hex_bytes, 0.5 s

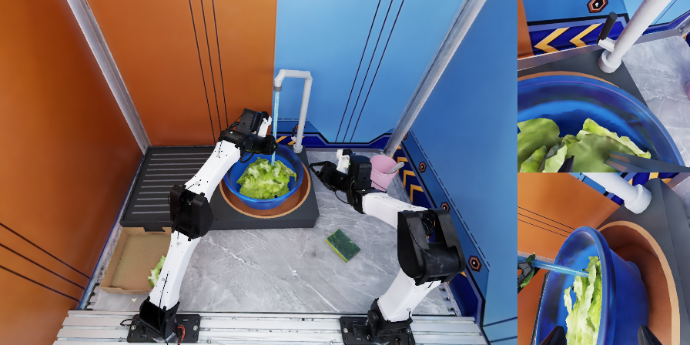R 209 691 598, -57 36 74, 58 82 4, 51. L 46 654 684, 53 66 53, 84 -34 -42, 37. Camera 860, 0 76 65, 100 0 0

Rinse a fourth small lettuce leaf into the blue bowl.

8008008008008008007357FF801805803808805A19
